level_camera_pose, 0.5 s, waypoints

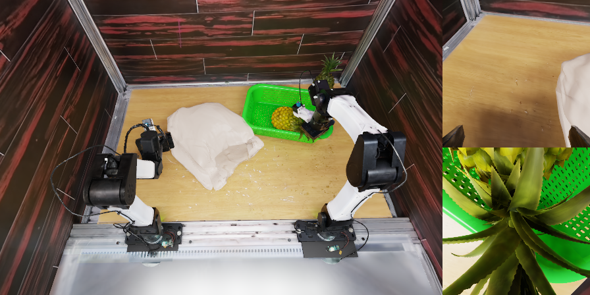R 336 759 519, 11 98 14, 82 -17 55, 9. L -298 809 557, -21 45 87, 97 -1 24, 90. Camera 884, -2 85 52, 100 3 0
R584690380511598514582483555009 L425702389479545587597499524090

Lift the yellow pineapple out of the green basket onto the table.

R584670381511598515582483555000
